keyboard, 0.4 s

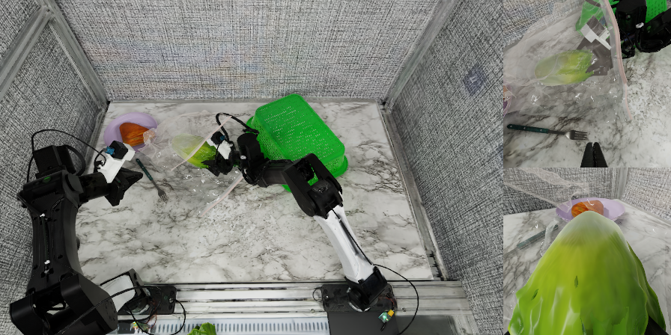R -139 846 565, -92 24 31, 32 3 95, 77. L -287 669 377, 58 57 58, 71 -1 -71, 0. Camera 894, 2 85 52, 100 -2 0

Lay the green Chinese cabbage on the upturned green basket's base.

R> d30 r10 s29 x40
